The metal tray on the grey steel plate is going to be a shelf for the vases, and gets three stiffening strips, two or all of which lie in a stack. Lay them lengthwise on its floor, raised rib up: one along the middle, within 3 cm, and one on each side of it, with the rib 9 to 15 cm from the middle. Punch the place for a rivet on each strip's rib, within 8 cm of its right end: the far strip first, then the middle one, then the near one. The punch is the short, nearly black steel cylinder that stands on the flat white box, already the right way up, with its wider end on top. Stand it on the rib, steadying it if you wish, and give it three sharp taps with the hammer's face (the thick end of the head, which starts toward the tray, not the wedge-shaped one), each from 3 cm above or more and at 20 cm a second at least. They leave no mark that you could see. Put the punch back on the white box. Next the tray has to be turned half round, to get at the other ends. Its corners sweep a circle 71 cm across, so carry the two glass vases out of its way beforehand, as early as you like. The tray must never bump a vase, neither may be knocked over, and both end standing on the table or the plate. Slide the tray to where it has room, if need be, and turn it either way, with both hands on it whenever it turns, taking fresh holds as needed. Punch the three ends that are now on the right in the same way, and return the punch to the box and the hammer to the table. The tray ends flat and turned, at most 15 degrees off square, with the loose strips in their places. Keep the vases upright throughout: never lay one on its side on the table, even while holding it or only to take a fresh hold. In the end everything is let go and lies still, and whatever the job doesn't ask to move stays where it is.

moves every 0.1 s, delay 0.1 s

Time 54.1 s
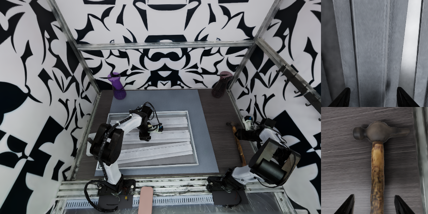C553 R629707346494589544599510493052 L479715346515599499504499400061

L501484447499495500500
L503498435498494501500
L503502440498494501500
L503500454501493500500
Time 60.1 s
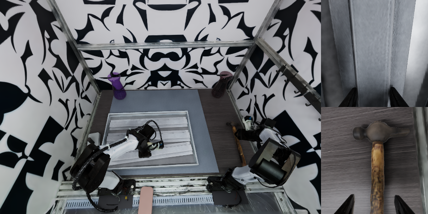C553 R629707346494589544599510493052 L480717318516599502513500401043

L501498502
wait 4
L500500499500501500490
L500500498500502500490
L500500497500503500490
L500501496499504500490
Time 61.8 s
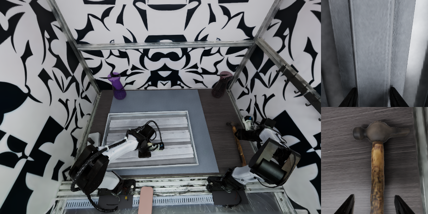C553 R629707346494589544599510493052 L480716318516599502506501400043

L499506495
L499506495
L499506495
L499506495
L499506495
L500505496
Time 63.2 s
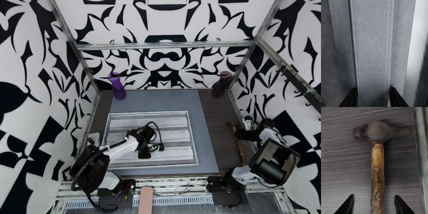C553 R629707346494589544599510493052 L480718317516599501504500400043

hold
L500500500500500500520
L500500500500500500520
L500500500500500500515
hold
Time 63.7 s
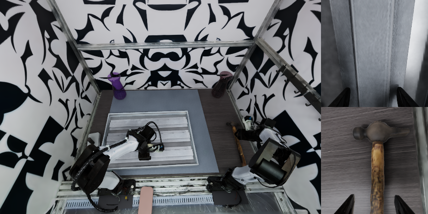C553 R629707346494589544599510493052 L480718317516599501504500400061

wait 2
L499492500
L499485500
L499473501501495500500
L498462503503490499500
L488464504505477498488
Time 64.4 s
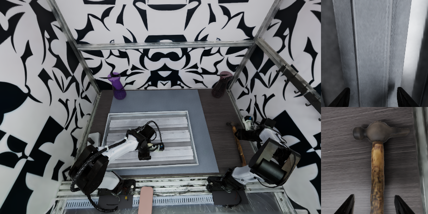C553 R629707346494589544599510493052 L480714317517599501506500400062

L475472505506466498488
L457477505506458500493
L444481505505453501500
L434476504505451501500
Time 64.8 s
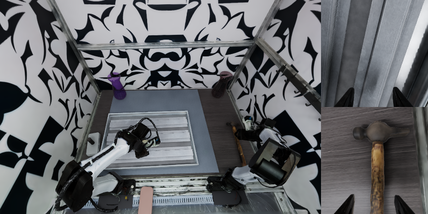C553 R629707346494589544599510493052 L474704318520597513535506406050

L429472503505451501500
L424469500505452502500
L423468498504454502500
L424466499505456502500
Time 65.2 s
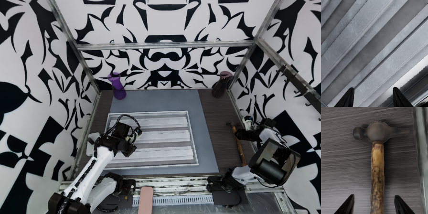C553 R629707346494589544599510493052 L453696320512595528577509436050

L426465502506458502500
L428473504507459501500
L428479508507459500500
L429491514509460499500
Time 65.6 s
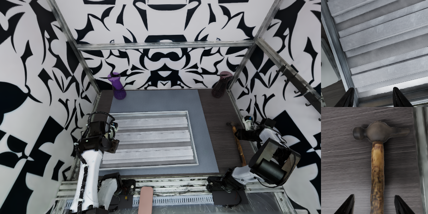C553 R629707346494589544599510493052 L429687321496593535598512481050

L430498523512460499500
L429506532515459499500
L428512537516458499500
L434512534515461500500
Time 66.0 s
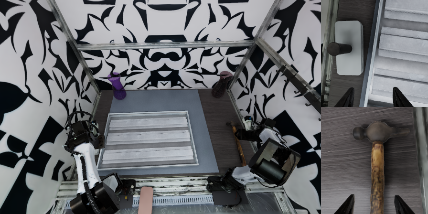C553 R629707346494589544599510493052 L408690325484592535597508524050

L439508530514463501500
L452498522513471504500
L460492515510477505500
L471487510508484506500
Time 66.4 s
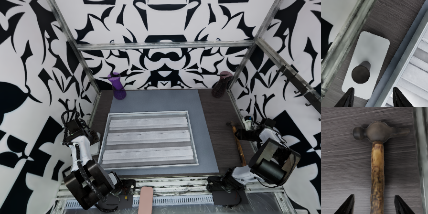C553 R629707346494589544599510493052 L395696332477591535584500554050

L478487506506489506500
L482486505505493506500
L483487504504495506500
L484487503503495506500
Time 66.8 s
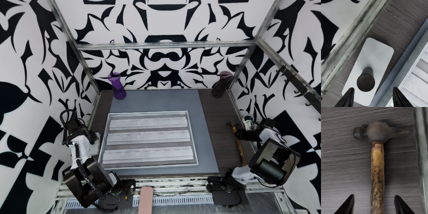C553 R629707346494589544599510493052 L393696333475590537580498559050

L485487503503495506500
L487489503503496505500
L491492502502498504500
L495496501
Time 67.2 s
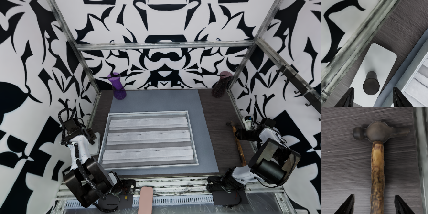C553 R629707346494589544599510493052 L390694334470588538578500562050

L498497501
hold
hold
hold
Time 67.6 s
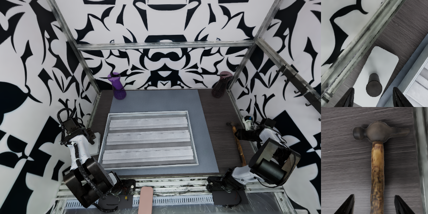C553 R629707346494589544599510493052 L388693334469587538578501563050

hold
L501505500
L501511500
L501517500
L503523498
L504525497
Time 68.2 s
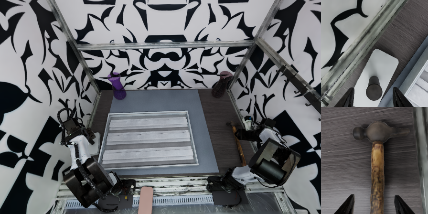C553 R629707346494589544599510493052 L388694335467586539578501563050

L503523498
L503521498
L503519498
L504520497
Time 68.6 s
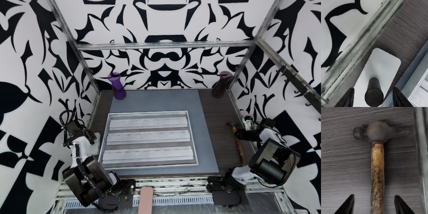C553 R629707346494589544599510493052 L388698335467586540578501563050

L504520497498500498500
L505521496498500497500
L505518496498500497500
L505515496498500497500
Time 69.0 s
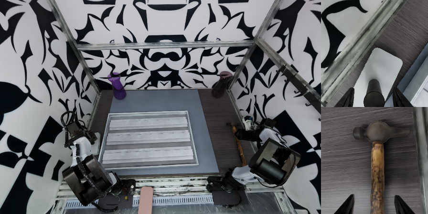C553 R629707346494589544599510493052 L388700335467585540578501563050

L504513496498500498500
L505513496497500497500
L505514495497500497500
L506514495497500497500
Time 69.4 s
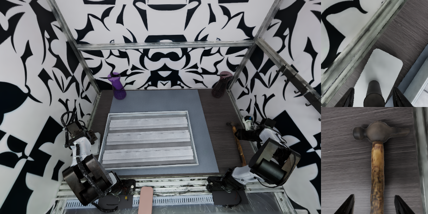C553 R629707346494589544599510493052 L387700336467585540578501563050

L505511495498500497500
L503506497
L501502500
hold
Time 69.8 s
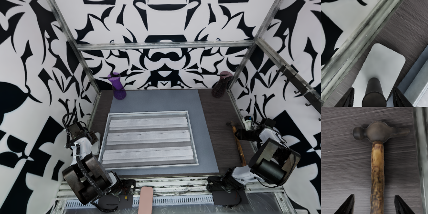C553 R629707346494589544599510493052 L388703334468587538578501563050

hold
hold
hold
L500500500500500500460
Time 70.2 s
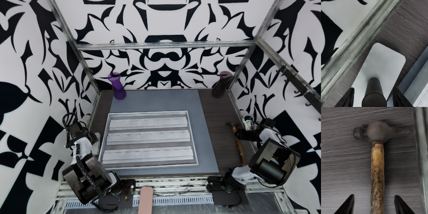C553 R629707346494589544599510493052 L388703334468587538578501563050

L500500500500500500460
L500500500500500500479
L500500500500500500487
L500500500500500500487
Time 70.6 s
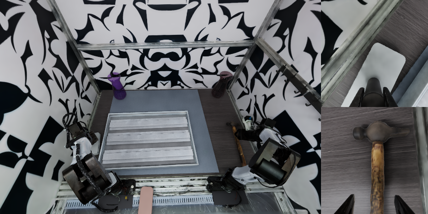C553 R629707346494589544599510493052 L388703334468587538578501563023

L500500500500500500487
L500493500
L500486500
L502473500500504500490
L503461501500507500490
L521458510502516502490
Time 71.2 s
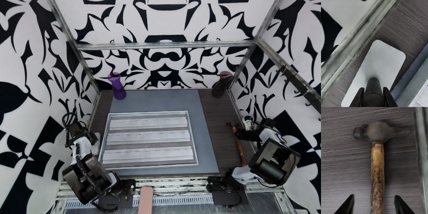C553 R629707346494589544599510493052 L389702333471589536578501563023

L540461517504525503490
L562471521503528502490
L574479525503529501490
L576484524503525500490
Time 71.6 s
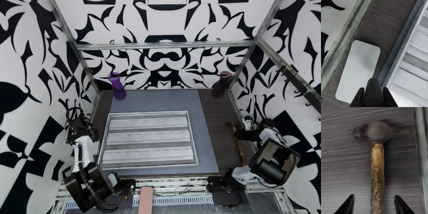C553 R629707346494590544599510493052 L398695336476588541587501549023

L574488522503520500490
L571491520502515501490
L568492519502512501490
L565492520503510501490
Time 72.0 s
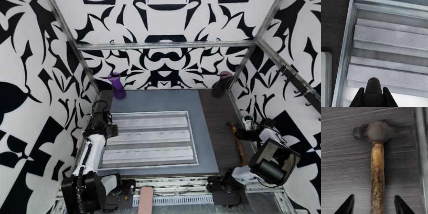C553 R629707346494590544599510493052 L429693345492588547599499517023

L564492523503509501490
L565488529505508501490
L566483534507508501490
L567482536509508500490
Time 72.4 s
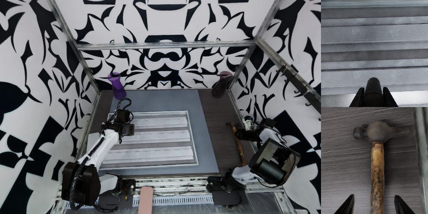C553 R629707346494590544599510493052 L452696349500591542600500500023

L567482536509508500490
L569484535509509499490
L571484535509510499490
L572485535508511498490
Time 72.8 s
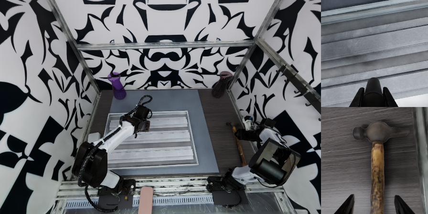C553 R629707346494590544599510493052 L475697356505590543599501486023

L573485534508512498490
L574486534508513498490
L576487532507514498490
L577488530507516498490
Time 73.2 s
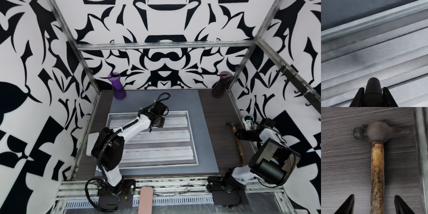C553 R629707346494590544599510493052 L499698365512590543596501472023

L577489528506518498490
L575493523504522498490
L573496520503525499490
L558499514503527499490
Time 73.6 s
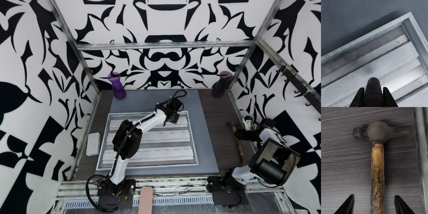C553 R629707346494590544599510493052 L523700374521588543589500455023

L544501507502528500490
L525503501502521500490
L517504500503515499490
L512502500503509498490
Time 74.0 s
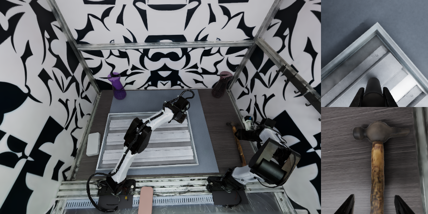C553 R629707346494590544599510493052 L534705377528589537579501438023

L510503502504506497490
L510500502504504497490
L509499501503504497490
L506499499502503499490
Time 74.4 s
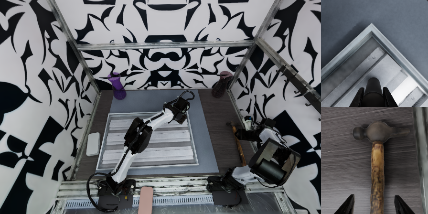C553 R629707346494590544599510493052 L536707377531588537575501434023

L505499498501503499490
L505499497501503499490
L504499498501503499490
L503499498
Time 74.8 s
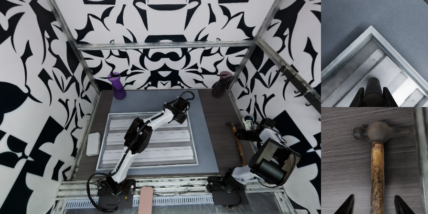C553 R629707346494590544599510493052 L536707378532587537575501434023

L502499498
L501499497
L501499498
L500499498
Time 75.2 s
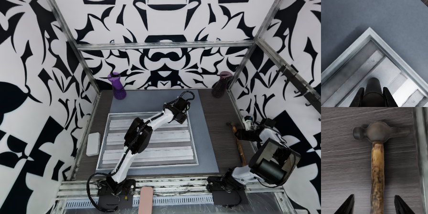C553 R629707346494590544599510493052 L536707378533587538574501433023

L500500498
L500500498
L500499498
L500500498
L500500498
L500500498
R500506501 L500500498
R500513503 L500500498
R500519503 L500500498
R500522501 L500500498
R500519502
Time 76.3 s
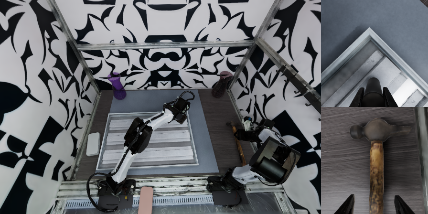C553 R629710346493590544599511493052 L537707378533587538574501433023

R501514503
R502512504
R501511503
R500511502
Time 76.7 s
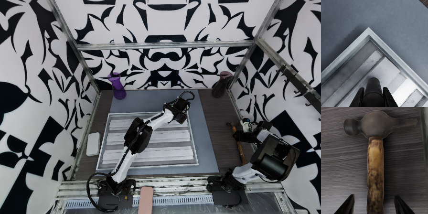C553 R630714346493590544599511493052 L537707378533587537574501432023

R499512501
R499512500
R499509500
R499506501
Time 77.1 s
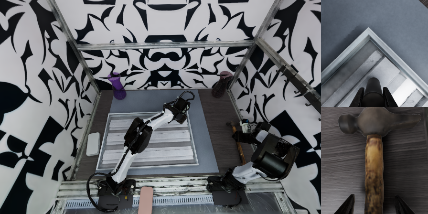C553 R630717346493589544599511493052 L537707378533587537574501432023

R499504501
R499504500
R498504500
R498504499
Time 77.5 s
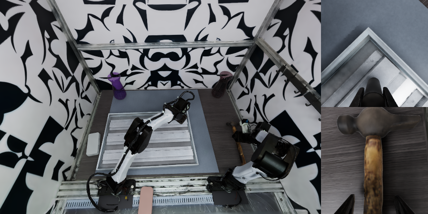C553 R630717347494589545599510493052 L537707378533587537574501432023

R498504499
R499503499
hold
hold
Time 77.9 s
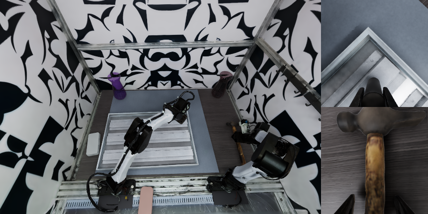C553 R629718347493589544599511493052 L537707378533587537574501432023

hold
R501500499499500500460
R501500499499500500460
R500500500500499500467
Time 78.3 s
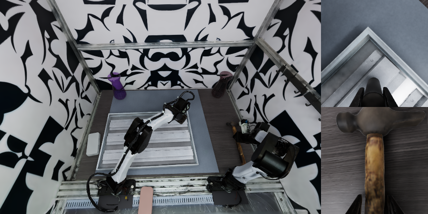C553 R629718347494589544599510493029 L537707377533587537574501432023

R500500500500499500475
R500500500500500500475
R500500499500500500475
R500495500
R500490500
R500476500
R500462500
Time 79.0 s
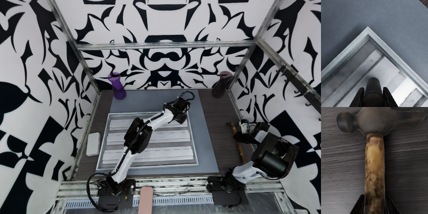C553 R629718347493590544599511493025 L537707377533587537574501432023

R501454501
R503448505504499498490
R504453509506499497490
R504461508506499497490
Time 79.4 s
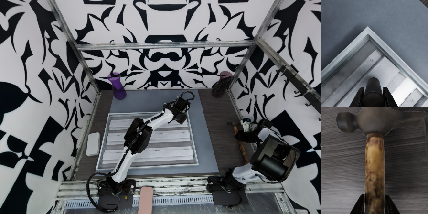C553 R629711345492592539599513492025 L537707377533587537574501432023

R503470507506499497490
R503475507506499497490
R504476510507499497490
R506475512508499496490
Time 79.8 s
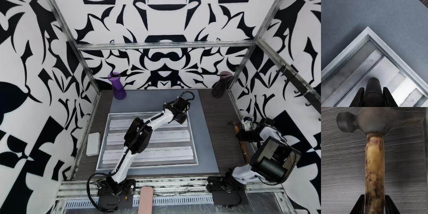C553 R628708343490592537599514491025 L537707377533587537574501432023

R507474513509499495490
R507474514509499495490
R507477513509499496490
R504485509506499498490
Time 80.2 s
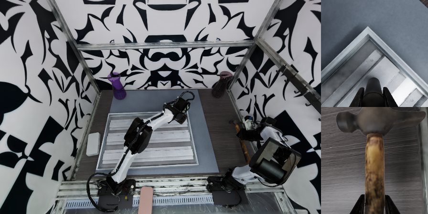C553 R629705345493591540599512492025 L537707377533587537574501432023

R500494505504499500490
R497499503
R498500503
R499500502
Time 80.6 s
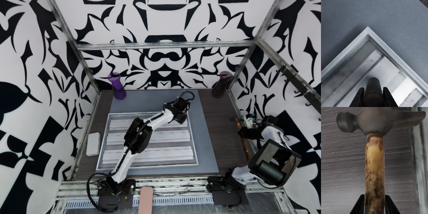C553 R630702346494590542599510493025 L537707377533587537574501432023

R499501502
hold
hold
hold
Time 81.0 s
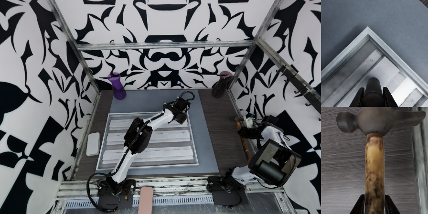C553 R629702347493589544599511494025 L537707377533587537574501432023

R499502498
R499502498
R499502498
R499502498
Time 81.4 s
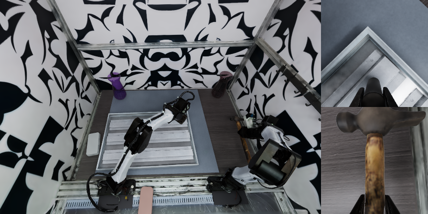C553 R629702347493589544599511494025 L537707377533587537574501432023

R499501499
hold
hold
hold
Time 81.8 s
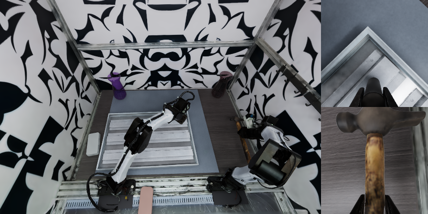C553 R629702347493590544599511494025 L537707377533587537574501432023

R496498502500496497490 L500500500500500500529
R492497505500493495490 L500499500500500500529
R481493512503484488490 L500492500500500500520
R471490518505476483490 L502481503
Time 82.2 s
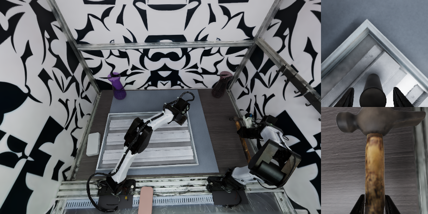C553 R627701348493589545600509498025 L535709376531589535574501432051

R465484523510471479490 L500462500504500497505
R465479526515469477490 L499443499506500495505
R466471529520469478490 L493438493509500492500
R466464533523469479490 L489442489511500489500
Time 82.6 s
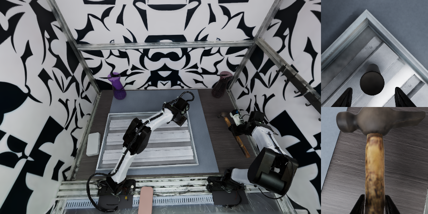C553 R614698353490586550596496526025 L533707373529590532573501432055

R465457537527470481490 L481459481512500489500
R462452539530469483490 L481472480512500489500
R460449540532468485490 L485478485513500489500
R458447540533468486490 L491475491514500488500
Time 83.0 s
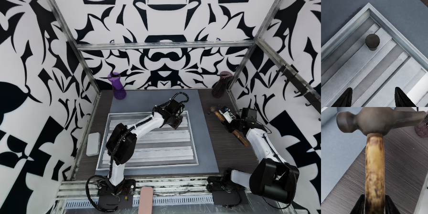C553 R599687362483575564578470555025 L523695361533587536573500432055

R459449541535468486490 L499473500514500488500
R459449541538468486490 L503473505512500489500
R460454542540468486490 L508477510510500490500
R461462542540468485490 L509482512509500492500
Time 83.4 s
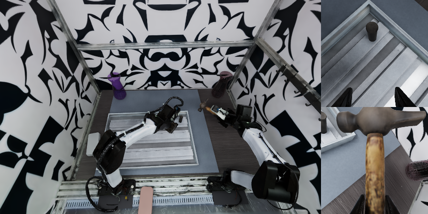C553 R585677369466559573552447567025 L518692356538583541573500432055

R461475539540468485490 L509485512507499494500
R462482536540468485490 L509485512507499494500
R463487534541467485490 L509485512507500494500
R462486532543467486490 L509485512507500494500
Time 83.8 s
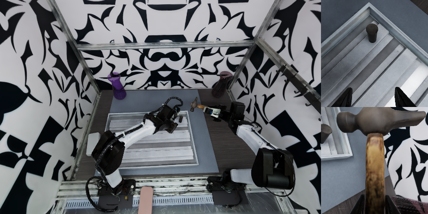C553 R574677378448544573524425562025 L518691356539582542573500432055

R462486531544466489490 L508486510506500495500
R460485529545465491490 L505489508504500496500
R463477527542467495490 L503492505503500497500
R466469526541470499490 L502494504
